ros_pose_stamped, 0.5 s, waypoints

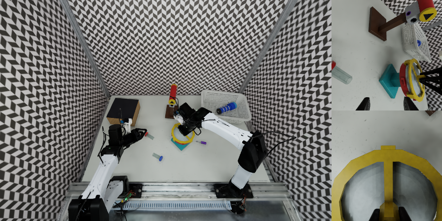R 302 -38 146, 24 18 -95, 62 -78 0, 22. L 281 204 170, 65 -63 -42, -8 -61 79, 41. Camera -118 68 881, 62 0 -79, 0 -100 0
right_pose: {position: {x: 0.3022, y: -0.0381, z: 0.1456}, orientation: {x: -0.933, y: -0.326, z: -0.143, w: 0.049}}
right_gripper: {position: 0.0218}
left_pose: {position: {x: 0.2807, y: 0.2041, z: 0.1698}, orientation: {x: 0.835, y: 0.117, z: 0.329, w: 0.426}}
left_gripper: {position: 0.0406}

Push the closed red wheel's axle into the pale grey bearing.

right_pose: {position: {x: 0.3032, y: -0.0371, z: 0.1357}, orientation: {x: -0.934, y: -0.326, z: -0.137, w: 0.046}}
right_gripper: {position: 0.0000}
left_pose: {position: {x: 0.2806, y: 0.2041, z: 0.1696}, orientation: {x: 0.836, y: 0.114, z: 0.326, w: 0.426}}
left_gripper: {position: 0.0411}
